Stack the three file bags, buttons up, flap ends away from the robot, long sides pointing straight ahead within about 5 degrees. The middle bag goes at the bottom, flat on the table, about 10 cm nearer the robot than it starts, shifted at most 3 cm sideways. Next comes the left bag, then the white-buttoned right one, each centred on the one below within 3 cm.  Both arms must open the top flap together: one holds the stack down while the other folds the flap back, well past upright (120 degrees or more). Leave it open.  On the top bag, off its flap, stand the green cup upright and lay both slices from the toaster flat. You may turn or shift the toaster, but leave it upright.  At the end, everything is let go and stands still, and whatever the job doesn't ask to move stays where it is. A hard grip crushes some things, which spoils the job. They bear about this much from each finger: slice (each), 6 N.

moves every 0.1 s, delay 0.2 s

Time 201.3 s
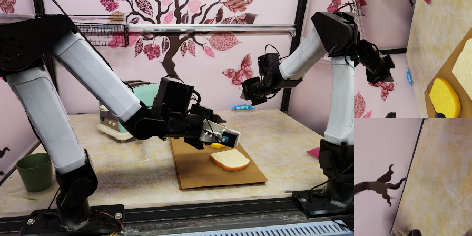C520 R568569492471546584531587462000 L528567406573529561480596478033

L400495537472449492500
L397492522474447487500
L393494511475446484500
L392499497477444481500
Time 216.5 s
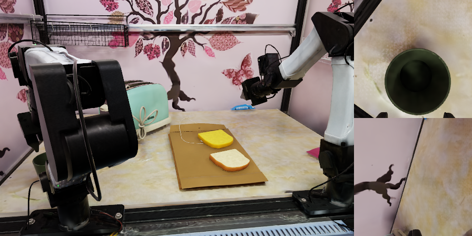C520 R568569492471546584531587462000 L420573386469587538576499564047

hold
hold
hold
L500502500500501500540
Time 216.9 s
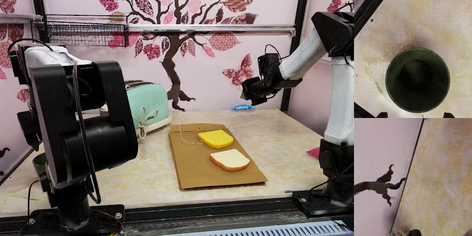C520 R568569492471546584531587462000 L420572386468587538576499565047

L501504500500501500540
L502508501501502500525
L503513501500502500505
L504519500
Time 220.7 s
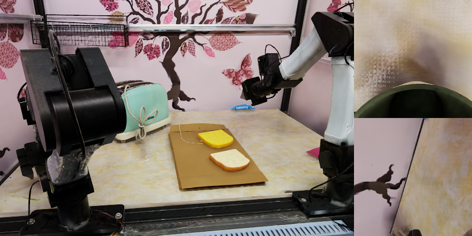C520 R568569492471546584531587462000 L415595392468587538577501563091

hold
hold
hold
hold
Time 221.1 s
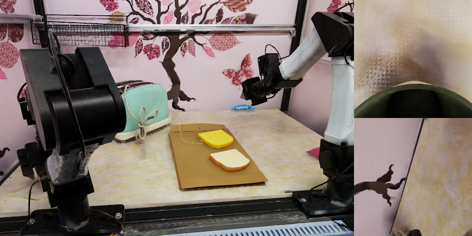C520 R568569492471546584531587462000 L416595393469587538578500563091

L500499500501500500495
L500499500501500500495
L500499500500500500495
L499499499500500500495
L499499499500500500495
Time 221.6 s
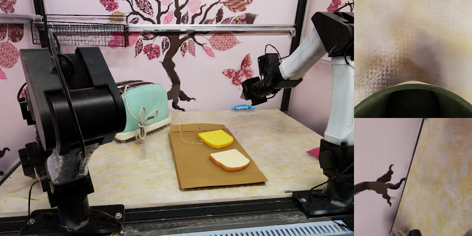C520 R568569492471546584531587462000 L416595393470587539578499562086

L499499499500500500495
L500499500500500500495
L500499500500500500495
L500499500500500500495
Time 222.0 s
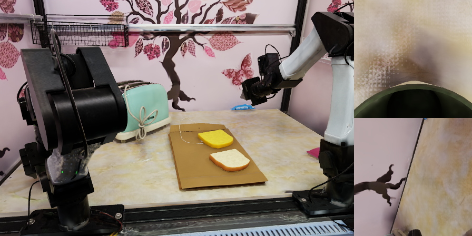C520 R568569492471546584531587462000 L416595393470587539578499562080

L500499500500500500495
L500499500500500500508
hold
hold
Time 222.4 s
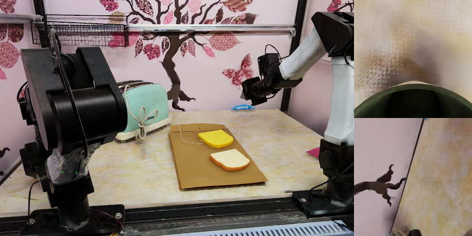C520 R568569492471546584531587462000 L416595393470587539578499562079

hold
L500493500
L500487500
L502469503500502500500
L505455506501504500500
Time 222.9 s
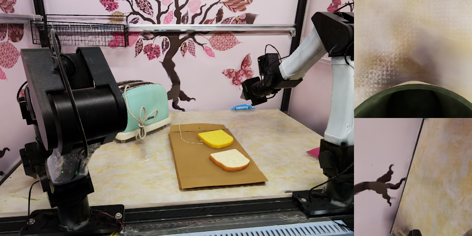C520 R568569492471546584531587462000 L416594392470588538578499562079

L524456525501517500500
L545466540499529500500
L565485547497538499500
L568495547496537499500
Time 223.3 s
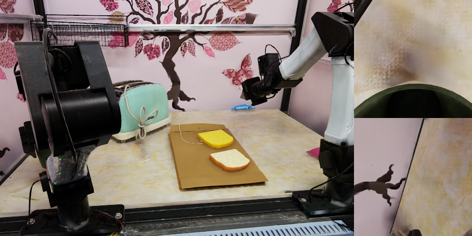C520 R568569492471546584531587462000 L417582396470586542581499558079

L571498542499535500500
L573495543502534500500
L578493540505532500500
L581491538506531500500
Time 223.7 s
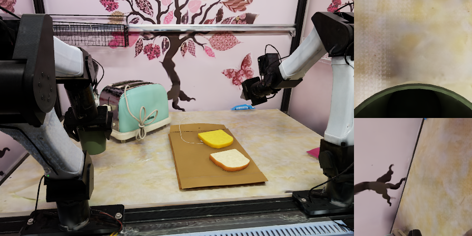C520 R568569492471546584531587462000 L440579410494589545599500514079

L585493531506529499500
L586495526506527498500
L588496520505525498500
L590497516505524497500
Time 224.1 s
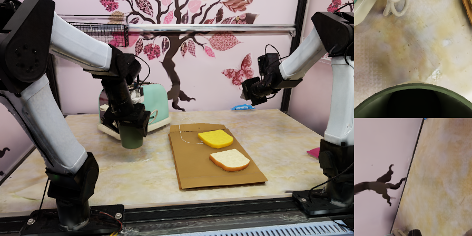C520 R568569492471546584531587462000 L470579421513590542595500470079

L588498514505523497500
L584500511504521497500
L563510509504516497500
L546518507503511497500
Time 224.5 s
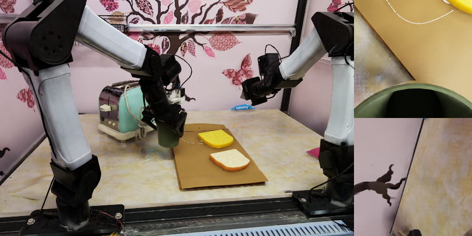C520 R568569492471546584531587462000 L498580424525589537582500443079

L524523505503506498500
L513523505503503498500
L507521504502501498500
L504522501
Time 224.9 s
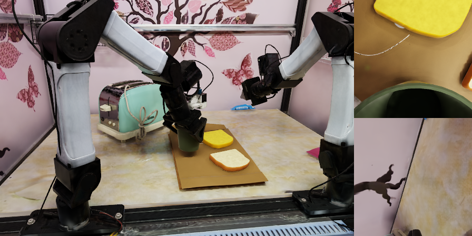C520 R568569492471546584531587462000 L512585426531588535575500434079

L504516501
L503512500
L503508500
L503508499
